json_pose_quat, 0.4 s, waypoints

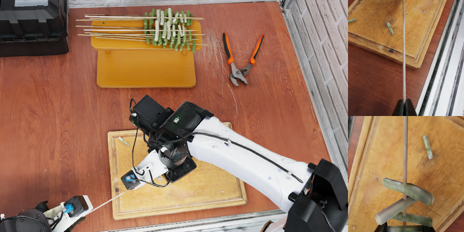R 198 -76 113, -3 3 -100, 86 52 -1, 34. L 89 122 105, 35 -62 -71, -87 -49 0, 1. Camera -4 -5 872, 40 -11 -91, -5 -99 10
{"right": {"position": [0.198, -0.076, 0.113], "rotation": [0.021, -0.492, -0.870, -0.008], "gripper": 0.034}, "left": {"position": [0.089, 0.122, 0.105], "rotation": [0.194, 0.796, -0.468, 0.331], "gripper": 0.001}}

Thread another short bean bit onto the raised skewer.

{"right": {"position": [0.200, -0.073, 0.108], "rotation": [0.023, -0.500, -0.866, -0.007], "gripper": 0.031}, "left": {"position": [0.090, 0.123, 0.105], "rotation": [0.191, 0.797, -0.466, 0.333], "gripper": 0.000}}
